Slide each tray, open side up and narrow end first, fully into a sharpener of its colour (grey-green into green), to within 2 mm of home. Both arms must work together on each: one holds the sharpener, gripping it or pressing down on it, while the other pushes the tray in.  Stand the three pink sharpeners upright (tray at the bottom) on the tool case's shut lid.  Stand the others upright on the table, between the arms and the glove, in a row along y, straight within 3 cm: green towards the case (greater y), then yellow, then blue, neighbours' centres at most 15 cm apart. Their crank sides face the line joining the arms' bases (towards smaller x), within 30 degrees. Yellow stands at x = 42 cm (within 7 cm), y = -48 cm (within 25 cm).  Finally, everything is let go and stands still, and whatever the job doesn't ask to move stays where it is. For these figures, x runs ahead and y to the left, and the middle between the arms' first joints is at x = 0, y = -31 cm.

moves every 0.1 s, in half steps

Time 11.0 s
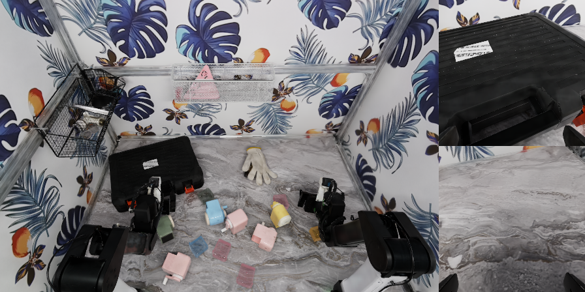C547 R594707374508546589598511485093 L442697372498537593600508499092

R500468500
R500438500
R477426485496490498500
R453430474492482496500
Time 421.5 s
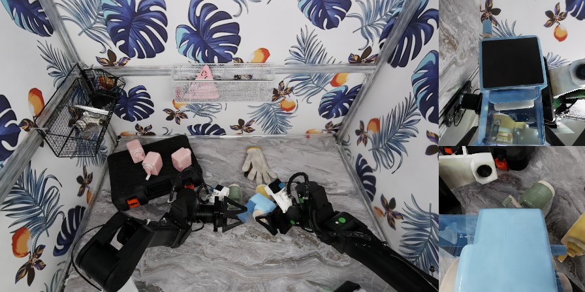C547 R536677337436563544569521569080 L520674334600503496504401517054

L508506494
L506504494
L506504496
L506502498
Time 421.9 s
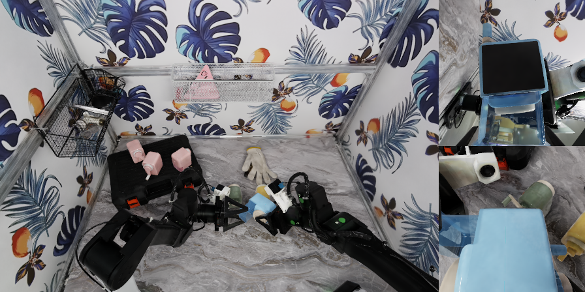C547 R536677337436563544569521569080 L521674335600503496504401516054

L504502496
L504502494
L502502494
L502502494
L502502494
L502502492
L502502492
L500502492
L500502492
L500502494
L500502494
L500502494
L500502494
L502500498496504504490
L506500502494504506490
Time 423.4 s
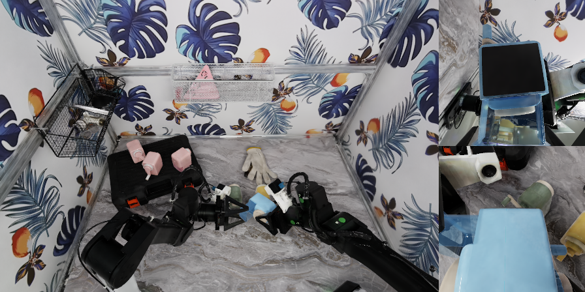C547 R536677338437563544569521569080 L521674335600503496504401517054

L510498508492500508490
L512498511492498510490
L510498510494496508490
L511498513494496508490
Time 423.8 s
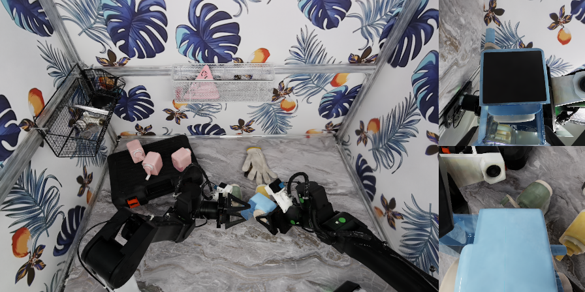C547 R536677338437564545570521569080 L523674337600506495507402520054

R496498498 L511498513496494508490
R496498498 L513498517496492508490
L509500512498494506490
L506498510498494504490
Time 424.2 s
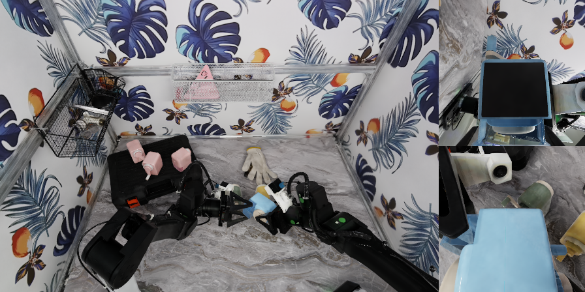C547 R536677338437563544569521569080 L524674338600508496509403522054

L504498506
L502498506
L502498506
L502498506
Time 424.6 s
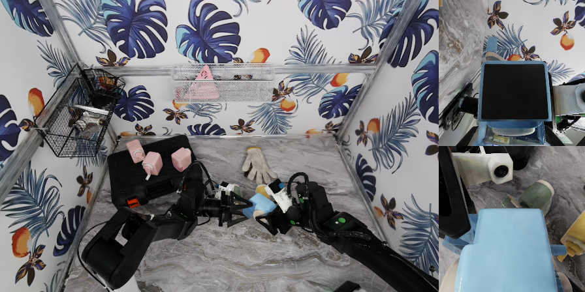C547 R536677337436563544569521569080 L525675338600509496509403523054

L502498506
L500496506
L500496504
L498496502
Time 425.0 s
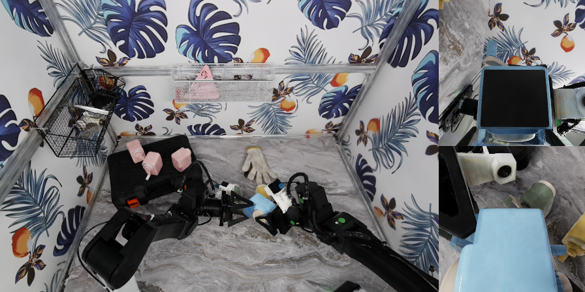C547 R536677337436563544569521570080 L525675339600509497510403523054

R502498502 L498496502
R502498502 L498496502
R504498502
R504498502
hold
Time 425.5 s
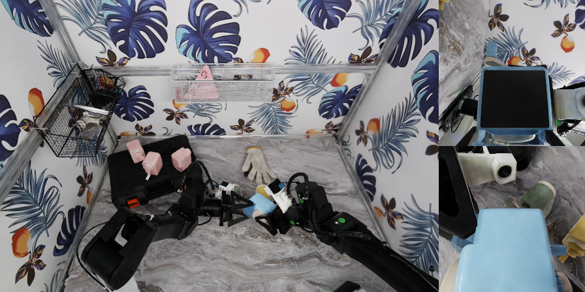C547 R536677337436563544568521570080 L525675339599510497510403523054

L500498502502500500514
L502500502502500500506
L502500500502500500527
R504502500 L502498502502498498519
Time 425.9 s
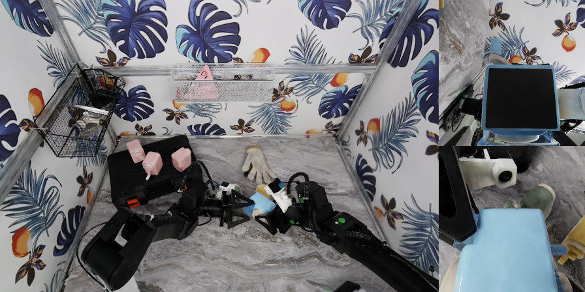C547 R535676338435562544568521570080 L525675338599510496511403523075

R504504498 L500498504502498498512
R506506498 L500496506
R506504500 L498496506
R506506498 L498496506
R504506498 L484492495502494500500
R504506498 L471486483502490502500
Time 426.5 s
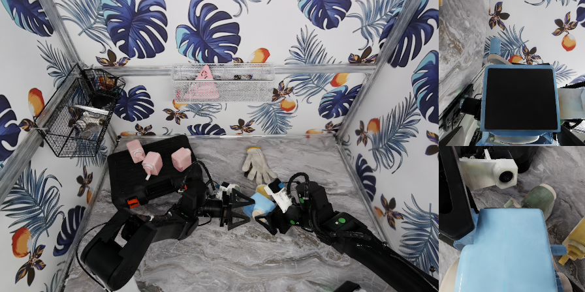C547 R535676337435562544568521570080 L525674338599510497510403523081

R504504500 L461484470500488504500
R504502500 L459488468500488506500
L471502481498492506490
L482518493496494508490
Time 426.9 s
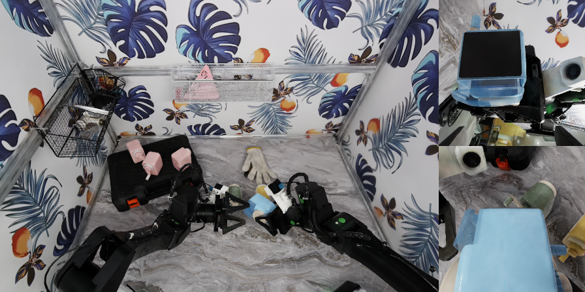C547 R536677337436563543568521570080 L521668332600509501509402520077

L492526504494496508460
L494526506494496508460
L499524512494496506465
L507524518496498504485
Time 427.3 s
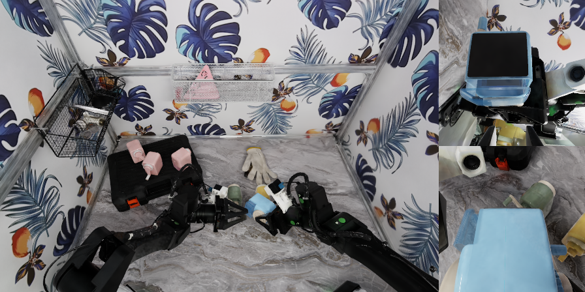C547 R536677337436563544569521570080 L520670333599511502510403521027

L511526527496498504494
L514524535
L512514533
L511506529
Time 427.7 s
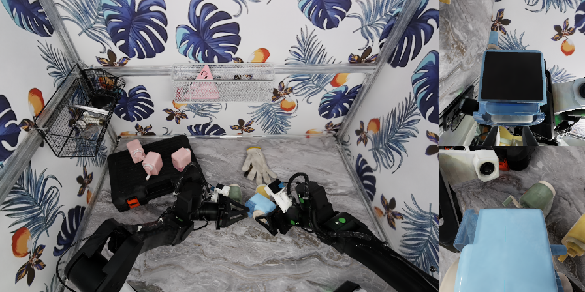C547 R536677337436563544569521570080 L522673336599513502512404524021

L511506527
L513510527
L511510527
L509512522
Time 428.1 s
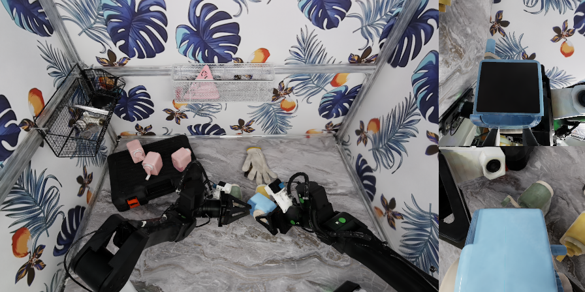C547 R536677338437563545569520569080 L524673338599512502512403523021

R496500498 L507510518
R496500498 L505510516
R494498496 L492504500
R494498496 L481500483
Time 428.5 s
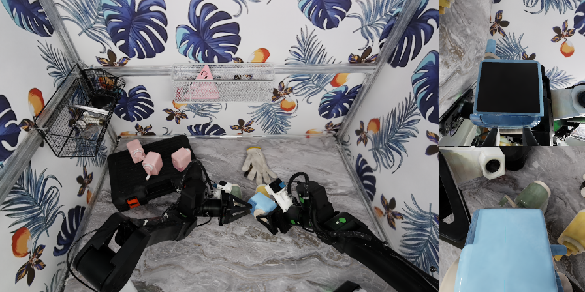C547 R537677338437563545570520569080 L524673339599512502511403523021

R494498496 L468496466
R496500498 L458492456
L460490458
L467498468
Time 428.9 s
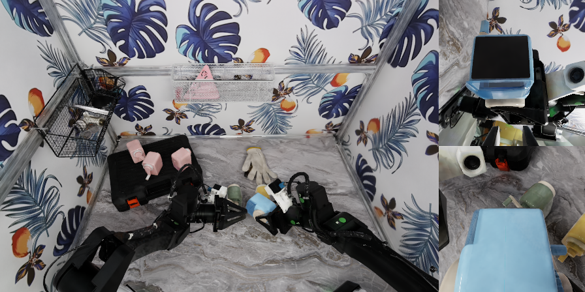C547 R536677337436563544568522570080 L519669333599511503510403521021

L473508475
L475514479494500504500
L477514481494500504500
L479512481494500504500
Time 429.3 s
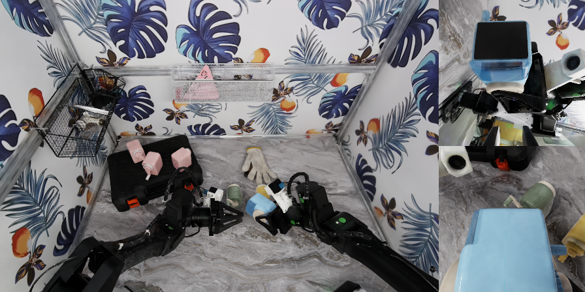C547 R536677337436563544568522570080 L516669330599511504510403521021

L481510481496502504500
L479512483496502504500
L479512483496502504500
L483516485494502504500
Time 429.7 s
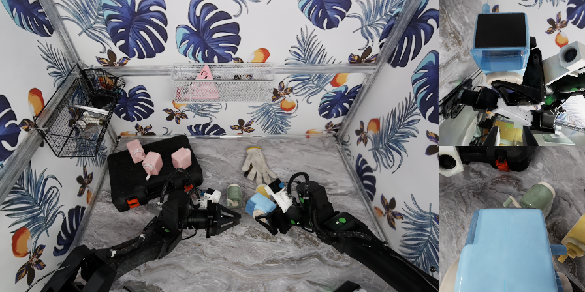C547 R536676337436563544568521570080 L514668328599511504510403521021

L487516487494502504500
L490516492494502504500
L492516494496502504500
L492516494
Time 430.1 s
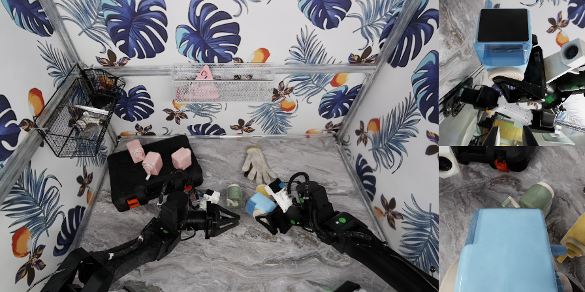C547 R536676338436563544569521570080 L514668327599511504510403522021

L492514494
L494512496
L496506498
hold
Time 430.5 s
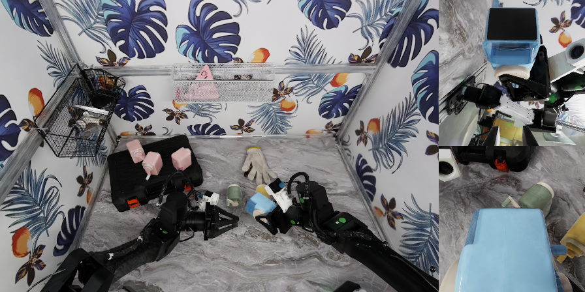C547 R536677338436563544569521570080 L513669327599512503511403523021

hold
hold
hold
R506502506488512501490
R513502513476522505490
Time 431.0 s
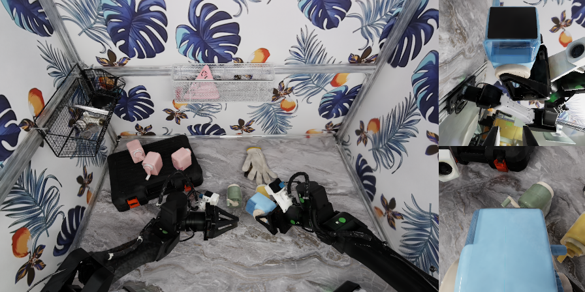C547 R536677338437563544570522568080 L513669326599512503512403523021

R519502519466532508490
R525500523461538510490
R529500521457540510490
R529504519455542510490
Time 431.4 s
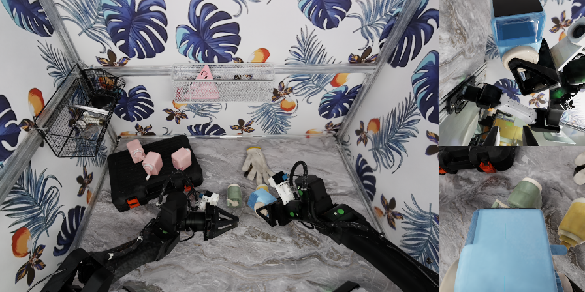C547 R538676341440567544577533555080 L513669326599512503512403523021

R529506517455542510490
R529508515453542510490
R531508514453542510490
R531508514453542510490
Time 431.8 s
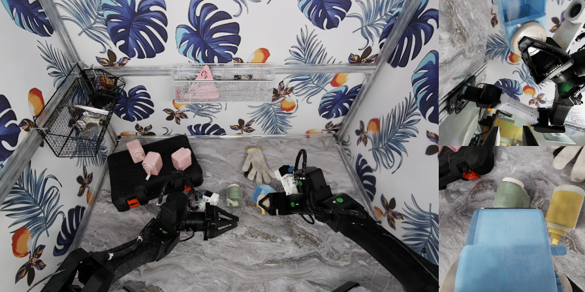C547 R541676346445572542584546529080 L513669326599512503512403523021

R529508511453542512490
R529508511451540512490
R528508509451540512490
R526506507451540512490
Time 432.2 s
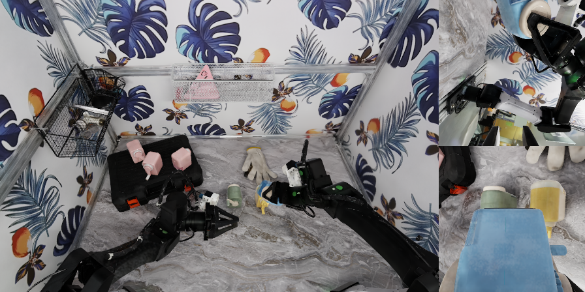C547 R545676351450577538584554502080 L513669326599512503512403523021

R526506503451540514490
R526506503451540514490
R526508501451540514490
R524508501449538514490
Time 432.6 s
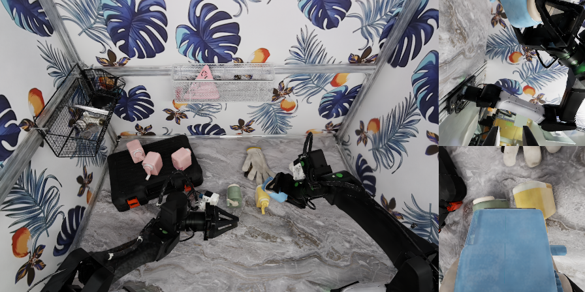C547 R548676355452581533579557477080 L513669326599512503512403523021

R524508499449538514490
R524508499449540514490
R524508497449540514490
R524508495447540513490
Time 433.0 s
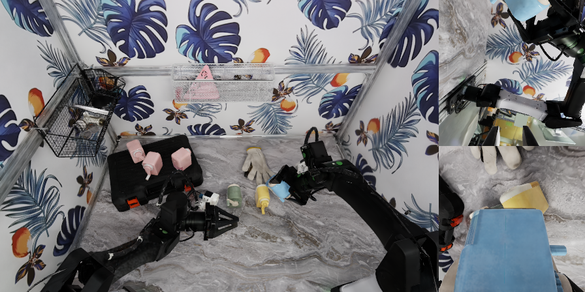C547 R551676359453584527569554452080 L513669326599512503512403523021

R524508497447540513490
R524508495447540513490
R522510493445540513490
R522508491445540513490
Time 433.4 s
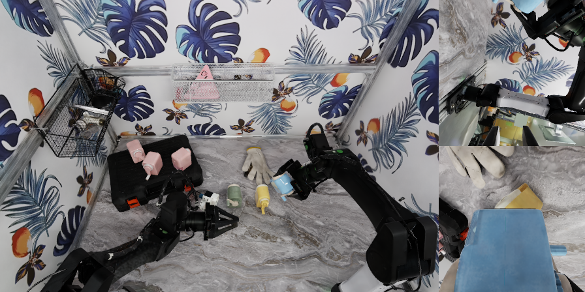C547 R554676363453585522557548434080 L513669326599512503512403523021

R522512491445540513490
R523514489445540515490
R523522487443540515490
R523528487443540515490
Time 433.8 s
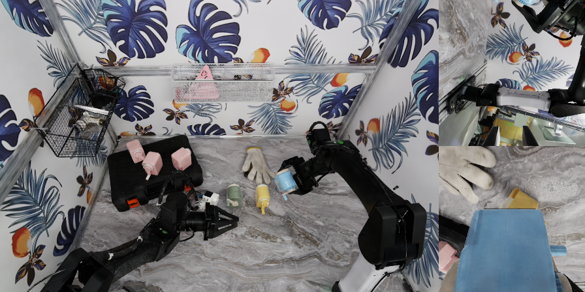C547 R558677366451586515540537417080 L513669326599512503512403523021

R521536487443540515490
R519542489443540515490
R519552489443540515490
R518560491443542515490
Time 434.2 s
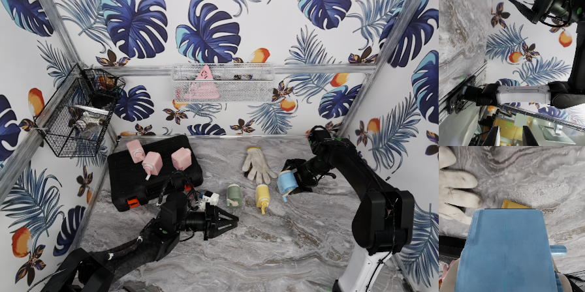C547 R562685370448585506520519404080 L513669326599512503512403523021

R515570487451536514490
R511570484459528512490
R507566482465522510490
R503556478469516511490
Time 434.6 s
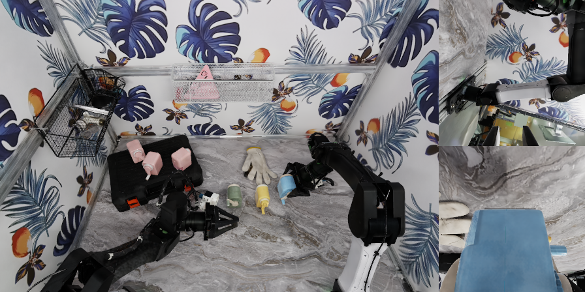C547 R564694373446584504507509401080 L513669326599512503512403523021

R501550474474512509490
R501544470478508507490
R502540468478508507490
R502538468478506507490
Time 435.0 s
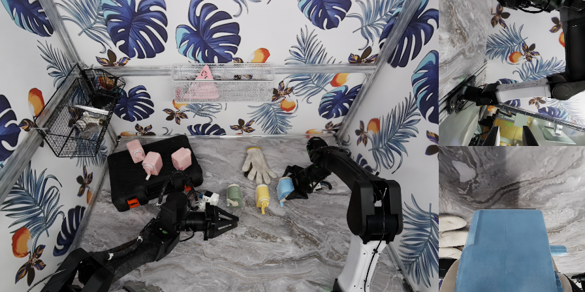C547 R564699373445583504505508400080 L513669326599512503512403523021

R502536468478506505490
R502534468478506505490
R502534466478506505490
R502534466478504505490
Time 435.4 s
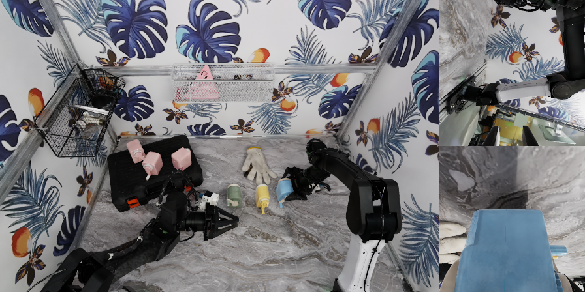C547 R564702373445583504505508400080 L513669326599512503512403523021

R502534464478504505490
R502528464478504505490
R502522462478504505490
R502518464478504505490
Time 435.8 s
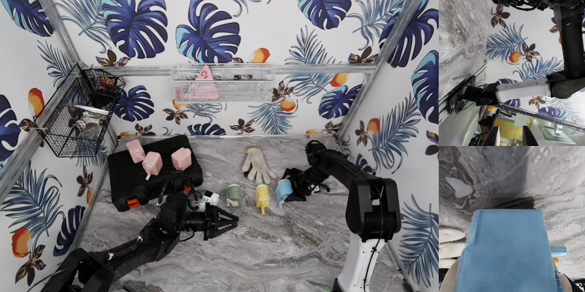C547 R563703374445583505505509400080 L513669326599512503512403523021

R502518462476504505490
R502516462476504505490
R502516462476504505490
R502514462478504505490
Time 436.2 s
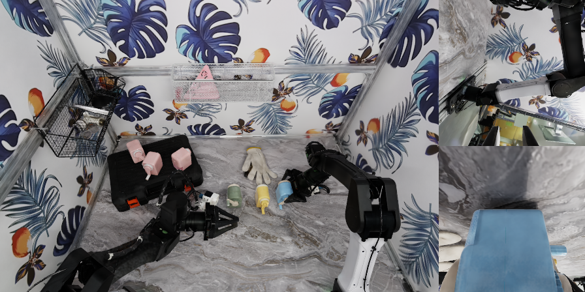C547 R564704373444583503504506400080 L513669326599512503512403523021

R502508468482504503490
R499504476486502501490
R499504482490500500490
R498504490
